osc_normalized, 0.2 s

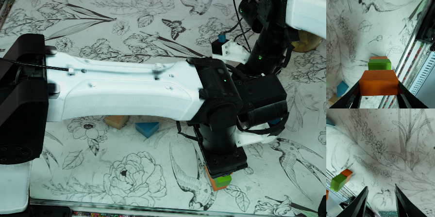R 291 -153 96, -12 14 -98, 77 -61 -18, 53. L 123 -88 109, 6 -19 -98, -95 -32 0, 60. Camera -158 12 701, 55 3 -83, 6 -100 1

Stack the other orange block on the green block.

[0.000, 0.000, 0.000, 0.000, 0.000, 0.000, -0.12, 0.000, -0.008, -0.036, 0.000, 0.000, 0.000, 0.60]
